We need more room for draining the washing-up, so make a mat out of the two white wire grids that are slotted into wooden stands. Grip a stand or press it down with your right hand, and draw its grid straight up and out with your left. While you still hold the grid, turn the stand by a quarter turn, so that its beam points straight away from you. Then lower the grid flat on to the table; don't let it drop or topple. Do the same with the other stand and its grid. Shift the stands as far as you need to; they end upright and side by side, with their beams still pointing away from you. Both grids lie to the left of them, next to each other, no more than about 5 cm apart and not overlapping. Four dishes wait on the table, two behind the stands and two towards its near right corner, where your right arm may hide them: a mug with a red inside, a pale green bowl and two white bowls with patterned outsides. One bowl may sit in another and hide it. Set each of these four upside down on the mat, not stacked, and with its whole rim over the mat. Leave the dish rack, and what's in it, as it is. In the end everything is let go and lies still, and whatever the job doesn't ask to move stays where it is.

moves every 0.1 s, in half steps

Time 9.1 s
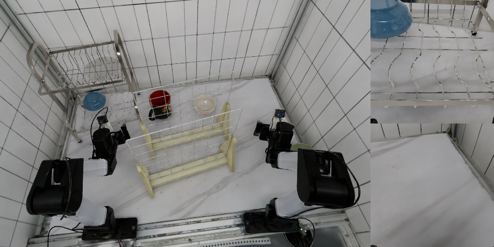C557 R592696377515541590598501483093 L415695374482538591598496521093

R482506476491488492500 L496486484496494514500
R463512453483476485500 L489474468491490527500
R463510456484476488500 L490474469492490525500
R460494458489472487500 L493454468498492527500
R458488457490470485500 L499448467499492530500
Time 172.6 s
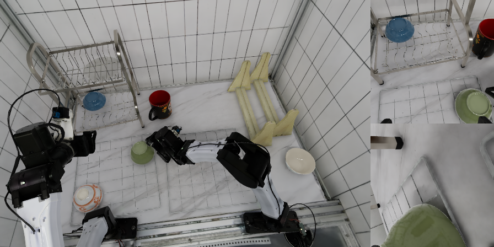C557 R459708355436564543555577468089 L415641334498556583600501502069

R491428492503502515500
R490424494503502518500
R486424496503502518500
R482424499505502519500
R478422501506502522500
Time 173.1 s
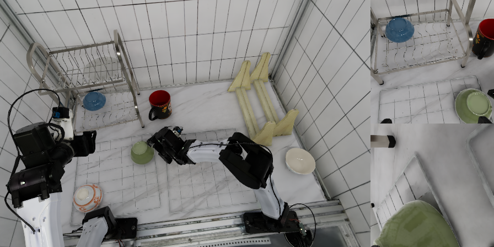C557 R461708354438567542557575466089 L415641334498556583600501502069

R477422503506502522500
R477422503506502522500
R477422503506502522500
R476426505508502523500
R473426510509502524500
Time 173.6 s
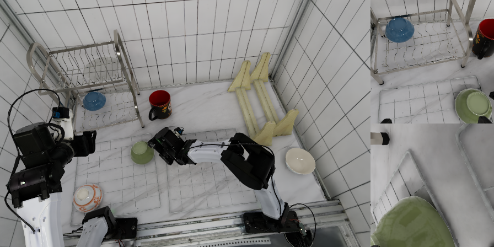C557 R462708352439568540558573464089 L415641334498556583600501502069

R470428515511502525500
R473434519512502523500
R476448518511502518500
R480466514509500512500
R487480511507500508500
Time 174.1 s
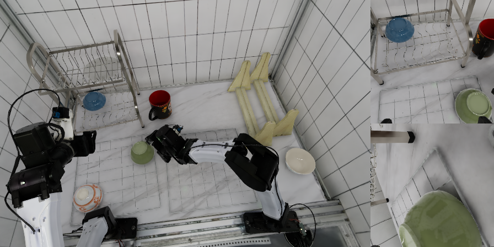C557 R459701353434562543552578466089 L415641334498556583600501502069

R491484508504500505500
R492490507
R495494504
hold
R503506499
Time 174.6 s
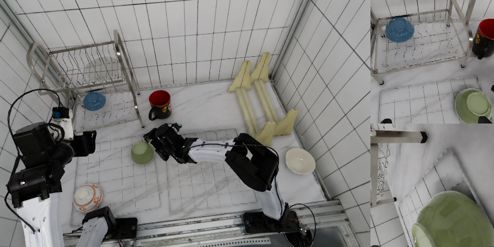C557 R458698354432559544550580468089 L415641334498556583600501502069

R503508499
R503508499
R503508499
R503508499
R503508499
R503508499
R503506499
R502508501 L490528501488498500500
R500508500500500500500 L480558502477496500500
R499506502 L481558501477496500500
R497510501 L475578499468494500500
R498514499 L471584497466494499500
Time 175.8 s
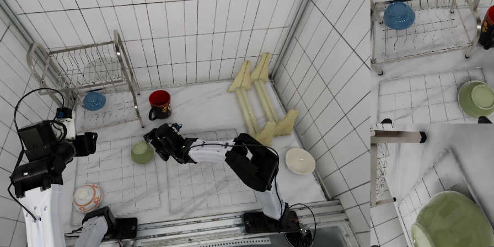C557 R458698354433560544550580467089 L413648336497565576600501504069

R497516498 L469586498465494500500
R495522497 L466596499462494498500
R495528497 L467596497461494500500
R496532495 L466590494463494499500
R498534496 L467588490463494499500
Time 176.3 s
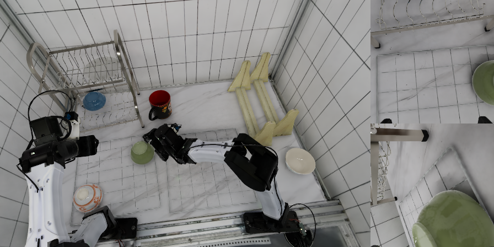C557 R457698354432559544549581468089 L406666338496581559600499508069

R500534496 L465590489463492499500
R502532497 L468588488463494499500
R502532497 L468592488463494499505
R505532496 L465590489463494499505
R505532496 L465588489465494500500
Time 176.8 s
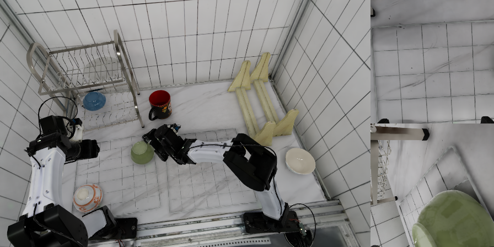C557 R457699354431558544549581469089 L401682337496592538599499512074

R505532496 L465590489465494500500
R505532496 L466590487465494500500
R507530495499502495500 L467588485465494500500
R505522496 L470592485466494499500
R503508499 L472588484469496498500
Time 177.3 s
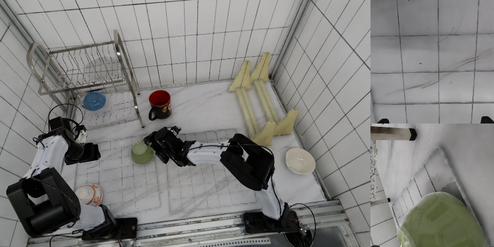C557 R457703353433560544551580468089 L395698338498598519599499516074

L479574485476496498500
L487562483482498499500
L494554483488500500500
L500550479491500499500
L500548479489500498500
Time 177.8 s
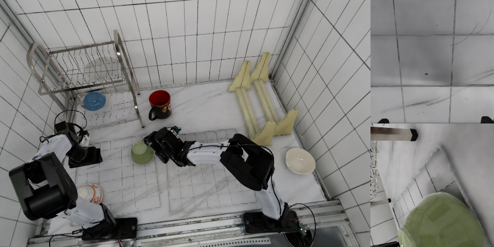C557 R457703353433560544550580468089 L393709337498599513599500517074

L500538479491500499500
L498532483491500499500
L502530480491500499500
L502530480490500497500
L502532476490500497500
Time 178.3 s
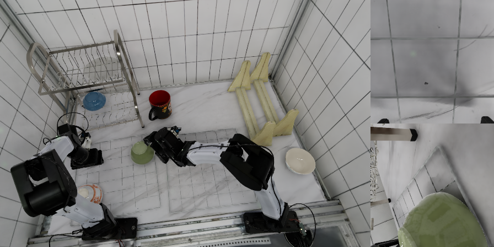C557 R457703353433560544550580468089 L393713338498599513599500517074

L503532474488500497500
L505528475488500497500
L505526475488500497500
L506522474489500496500
L506520474489500496500
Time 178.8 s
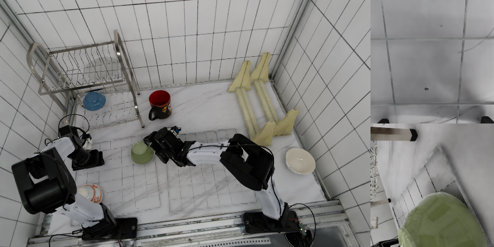C557 R457703353433560544550580468089 L393715337498599512598500517074

L506518474489500496500
L505516475489500498500
L505516475489500498500
L506516474488500497500
L505512480490500497500
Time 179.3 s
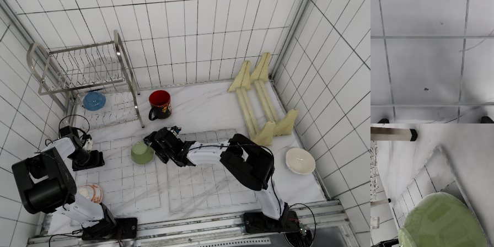C557 R457703353433560544550580468089 L393716337498599512598500517074

L504512481492500498500
L504512481492500498500
L505512480490500497500
L504512481492500498500
L504512481492500498500
L504512481492500498500
L505512480490500497500
L504512481492500498500
L505512480492500498500
L504512481492500498500
L505510480490502497500
L504510477490502497500
L502508476490502497500
L499504474490500497500
L499504474492500498500
L500504477492498498500
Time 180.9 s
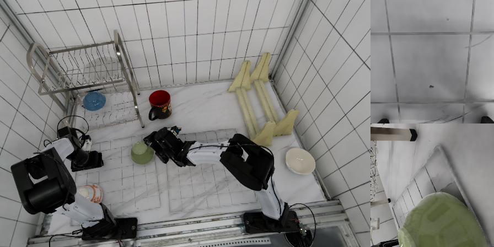C557 R457703353433560544550580468089 L392716336498599512599500517074

L503504479492500498460
L505504480492500498460
L507504481492500498460
L507504481492500498460
L506504482492500498460
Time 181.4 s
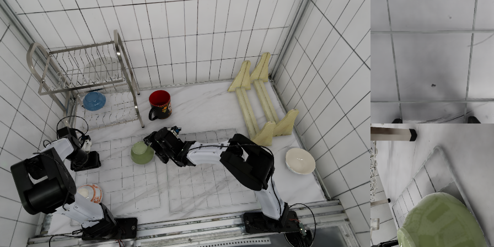C557 R457703353433560544550580468089 L392716336498599511599500517053

L506504482492500498460
L506504482492500498490
L506504482492500498490
L506504482492500498490
L506504482492500498490
L506504482492500498490
L506502485494500499490
L506502485494500499490
L505502487
L505502491
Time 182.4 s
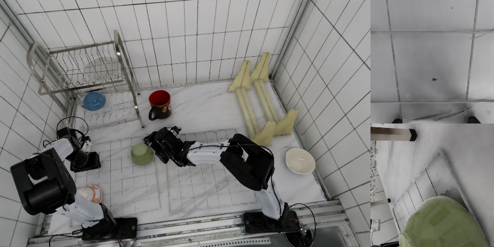C557 R457703353433560544550580468089 L392716334498600510599500517053

L506502494
L505502496
L504502498
L503502499
L503502499
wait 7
R500498500
R499498497
R498496492 L502500501
R496496486
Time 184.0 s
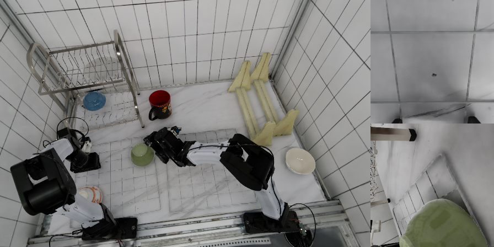C557 R457703353433560544551580468089 L392716334498600508599500517053

R494494487 L506498506
R490490490 L510498510
R489488496 L512498516501502498490
R488488505 L516498521
R486486508 L518498529501506498490
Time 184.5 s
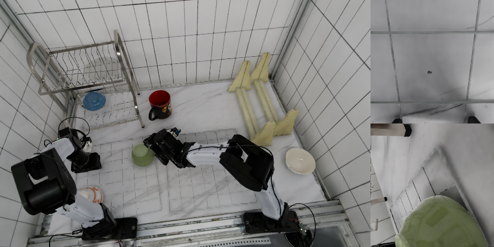C557 R457704352434561543552579467089 L394716333498600506599501517053

R481484512 L518498536504506498490
R478484515 L519498543505508499490
R478488515 L519498546508508498490
R478494515 L519498551510508499490
R479498516 L518498552512508500490
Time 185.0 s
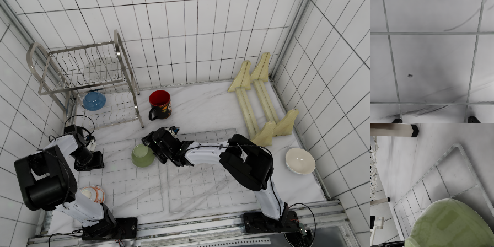C557 R455702353434561544551579467089 L396716334498600502599502514053

R480498514 L515496553513508498490
R480496514 L514496555514508499490
R480496514 L513498556515508497490
R482496515 L512496558517508498490
R483496513 L512496558517506498490
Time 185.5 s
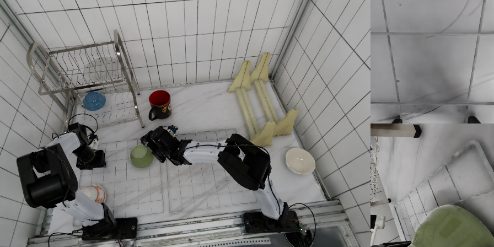C557 R454702354434561544551579467089 L398716335498600501599502512053

R484496512 L511498560517506498490
R483498509 L511496557517506498490
R485498510 L507498555518504497490
R486498508 L506498554520504498490
R486498508 L506498554520504498490
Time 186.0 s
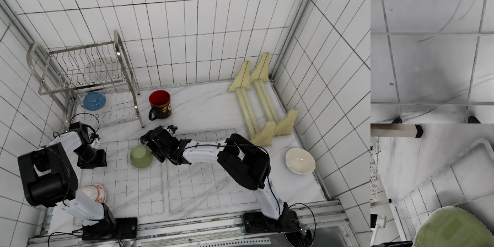C557 R453702354434561544551580468089 L399716336498600500599502510053

R487498506 L506498554520504498490
R490500506 L506498554520504498490
R494498503 L504496553518504497490
R496498502 L505498551518502497490
R497496501 L505496551520502498490
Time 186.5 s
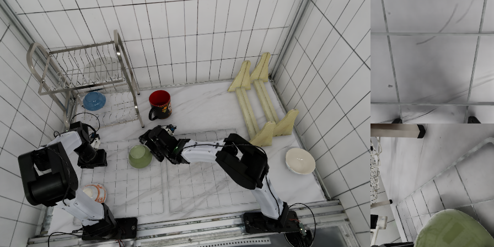C557 R452702355433560544551580468089 L399716336498600500599502510053

R497498501 L503496550520502498490
L503498550520502498490
L503498550520502498490
L504498549520502498490
L502498548520502498490
L502498548520502498490
L502498548520502498490
L502498548520502498490
L504498549520502498490
L502498548520502498490
L502498548520502498490
L500500500500500500490
R500500500
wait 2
R508498498
R514496496
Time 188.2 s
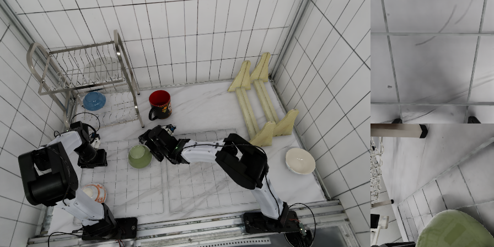C557 R452702355433559544550580468089 L399716336498600500600502510053

R536492491499496495500 L500498500
R556488487499496490500
R583484481500494484500 L500498500
R596472477503492479500 L500496500
R589470478503492479500 L500496500
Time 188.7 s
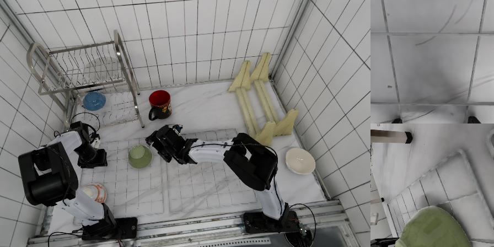C557 R462702353435564542556577470089 L399716336498600500600502510053

R592480473503490474500 L501496503
R600496468502488469500 L501494503
R612506463501488463500 L501494503
R594504469500490468500 L501494503
R594502469502490469493 L501494505
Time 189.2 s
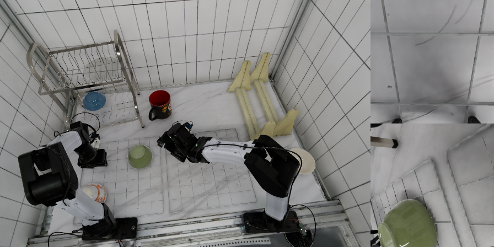C557 R476699350442571541568569476088 L399716336498600500600502510053

R599504465502488469493 L500494507
R615508461501488463500 L500494512
R596504470499492469500 L498494511
R596502470501492470494 L499494513
R602508464501490466494 L500494516
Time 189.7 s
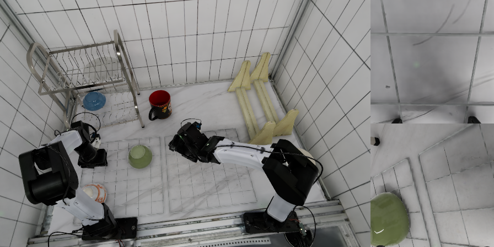C557 R489699346450577539578560482079 L399716336498600498600502509053

R619512458502490462500 L499494518
R600508468500492468500 L499494518
R601508469500492468493 L498494520
R608512466501490466493 L497494521
R621514459502490462500 L498494524506500501490
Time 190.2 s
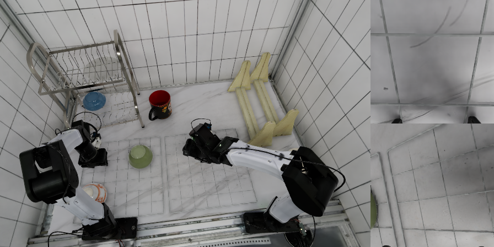C557 R504699343459583538587548489072 L400716337498600497600502509053

R602510464501492466500 L498494524506500501490
R599508465501492466493 L498494524507500500490
R607514463501490463493 L495494525509500501490
R623516456500490461500 L495494525509500501490
R604512461499492467500 L495494525509500501490
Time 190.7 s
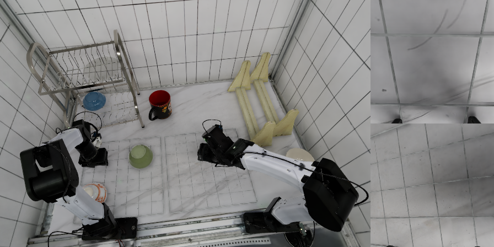C557 R519698339469587539594535496065 L400716337498600496600502509053

R601512462500492465493 L495494525509500501490
R606514460499490462493 L496494523509500501490
R622518453498488460500 L496494523509500501490
R603514458497492466500 L495494520509500501490
R601514457498490464493 L495494520509500501490
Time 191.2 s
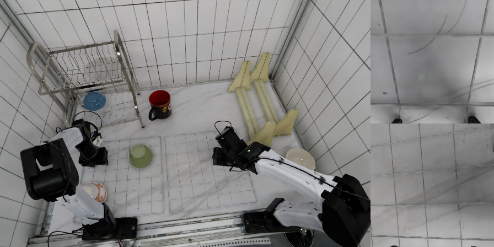C557 R533697336480589540598521502058 L400716338498600496600502508053

R604516456497488461493 L496494519509500501490
R620518452497488457500 L497494517509500501490
R599514458496490463500 L496496514507500500490
R599512458496488463494 L496496514506500501490
R604514456495486460494 L496496514506500501490
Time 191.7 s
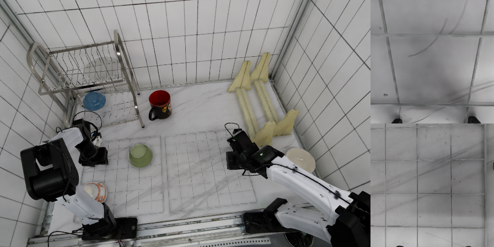C557 R548697333491590543599505509049 L400716338498600496600502508053

R619516451496486456500 L497494512506500501490
R622512453497486454500 L498494511
R622510458496484451500 L498496511
R615510461495484453500 L498496511
R611508468496484451500 L499496509
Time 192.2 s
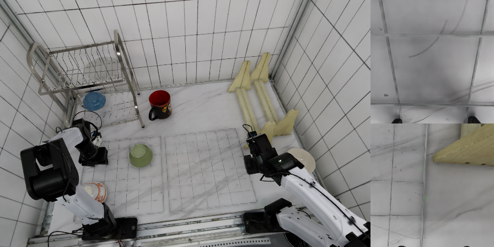C557 R567695331508588547598484514048 L400716338498600497600502508053

R610506474496484451500 L499496509
R603506479495486453500 L498496508
R598506483493490457500 L498496508
R583506488492492463500 L499496506
R574506492491494467500 L500498504
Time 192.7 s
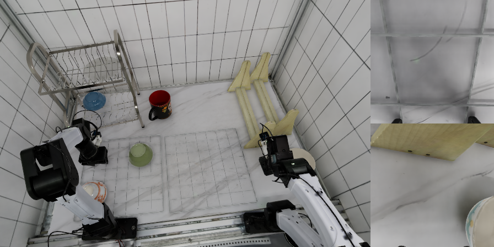C557 R585694331526584548591462517048 L399715339498600498600502508053

R561506491493496473500
R550508490492496477500
R540512486492498482500
R534514485492500486500
R529516482491502488500
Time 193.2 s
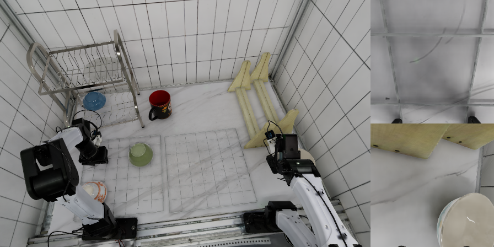C557 R593692332534580549586452518048 L400715339498600498600502508053

R527516481492504491500
R525516480492504491500
R525516480491506492500
R521516480492506493500
R517516480494504494500
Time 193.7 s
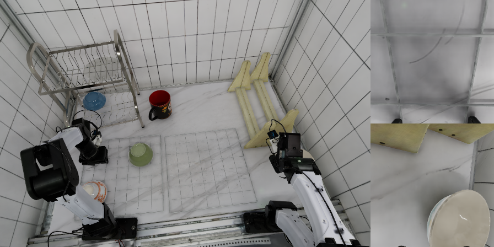C557 R597693333538580546585450518048 L400715339498600498600502508053

R511514481496504495500
R508514479495504497500
R506514478495504497500
R506514478495504497500
R506514478495504497500
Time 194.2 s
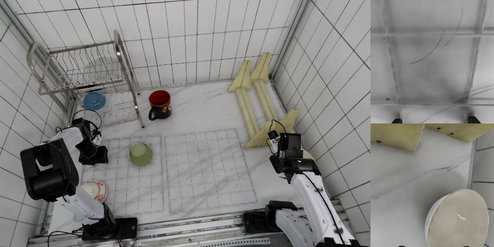C557 R597694332539580546584449518048 L400715340498600499600502508053

R504512481494502499500
R504506486
R502506489
R501504491
R499504495
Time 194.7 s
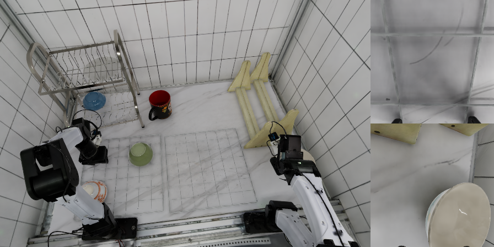C557 R598694330540580544584449518048 L400715340498600499600502508053

R499502497
hold
hold
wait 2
R501500510504498500500
R504502521508494498500
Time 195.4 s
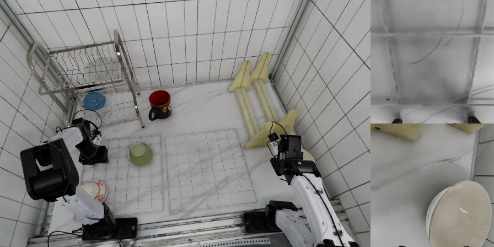C557 R598695330540581544584448518048 L400715340498600499600502508053

R514514524510494499500 L500500500
R520526525510496499500 L501500503
R524534526509496501500 L500500504
R523536527509496501500 L499500509
R521532531509494501500 L498500511
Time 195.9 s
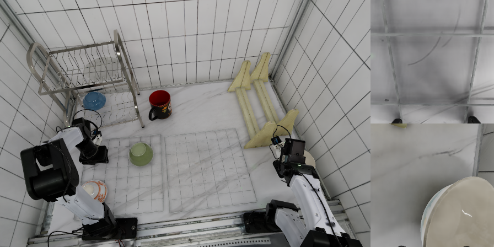C557 R604703330542580542583448517048 L400715340498600499600502508053

R519528532512494500500 L499500513
R516524532513494501494 L497504510
R514522531514494499494 L497506505
R510512531512494500500 L497510498
R506510526512494500492 L497512498496496500490
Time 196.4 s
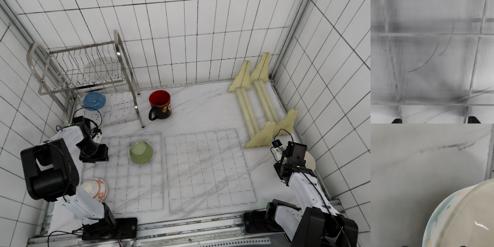C557 R607710331542581542583448518041 L400714342498600501600502507053

R505506524511496502493 L497512498496496500490
R504510516508496502500 L497512498496496500490
R504512514505496503500 L497512498496496500490
R502510513506496501500 L498510499
R500510512503496502493 L498506499
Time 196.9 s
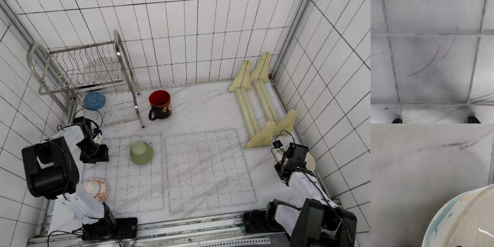C557 R609713331542581542583448518034 L400716342498600499600502508053

R500510512503498502493
R500506512
R497502512506498501500
R497500512506498501500
R496500511505498503500
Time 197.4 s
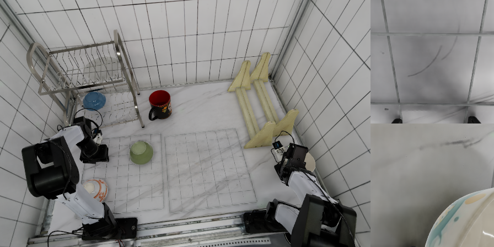C557 R609714331542581542583448518029 L400716342498600499600502509053

R497498510505498503500
R497498510505498503500
R497498510
R498500508
R498500503
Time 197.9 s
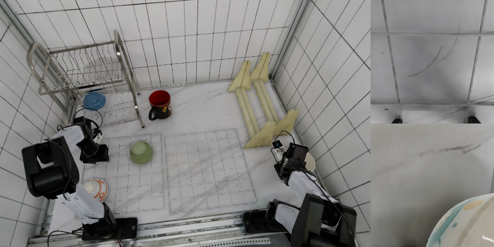C557 R609714332541580544584448518029 L400716342498600499600502509053

hold
hold
hold
R500500500500500500471
R500500500500500500471
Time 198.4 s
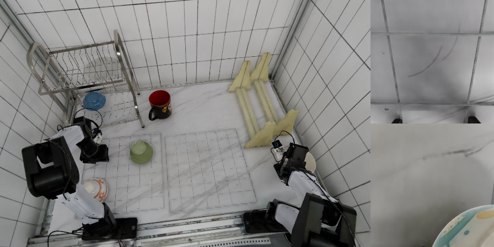C557 R609714333540580545584449518012 L400716342498600499600502509053

R503498499499500497488
R499504495497500501491
R499504495497500501491
R499504495497500501491
R496502484492500502491
R491502472485500505491
R490478473485500505491
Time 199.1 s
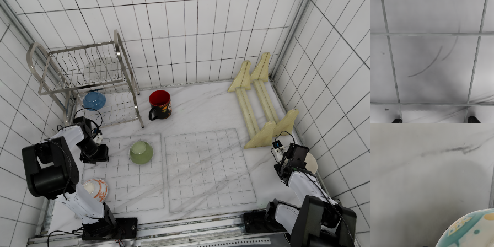C557 R608714331540581543584449519010 L400716342498600499600502509053

R491454479488502505491
R487430486492506509491
R489410496501508510491
R467392504511512518491
R442390504518512524491
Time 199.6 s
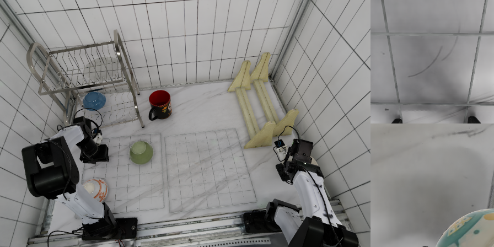C557 R603704326532588536590460519010 L400716342498600499600502509053

R412396500519512534491
R396404495519512543491
R398420496514512543491
R405432500513514542491
R416442505513514538491
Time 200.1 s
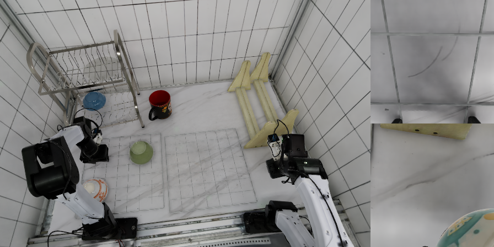C557 R583693324510592539597483516010 L400716342498600499600502509053

R420444511515514539491
R417440519517512538491
R419438524517510538491
R414438529517510538491
R410442531516510540491
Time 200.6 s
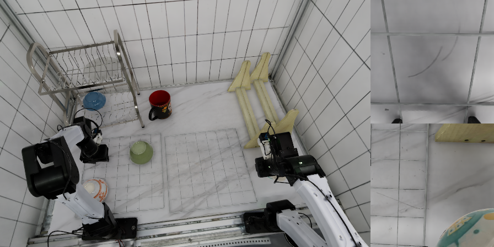C557 R567689323491592539599504513010 L400716342498600499600502509053

R408444530515510541491
R404444534514510543491
R401438539516510544491
R398434545519508546491
R392430546520508549491
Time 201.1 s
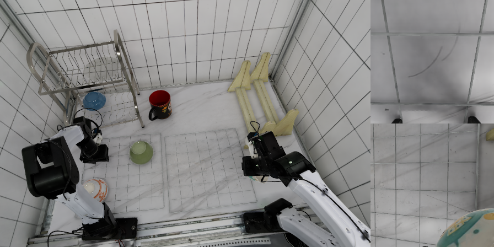C557 R551687322474590536597524510010 L400716342498600499600502509053

R390428545519508551491
R384428544516506551491
R383424543517506554491
R380420543517506554491
R376416541516506556491
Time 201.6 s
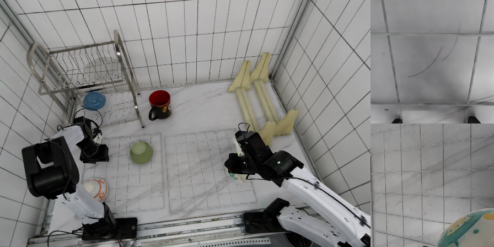C557 R534685323457583535590544506010 L400716342498600500600502509053

R405422540517506547491
R404420537517504547491
R398416536516504551491
R381416530514502555491
R373414528514502559491
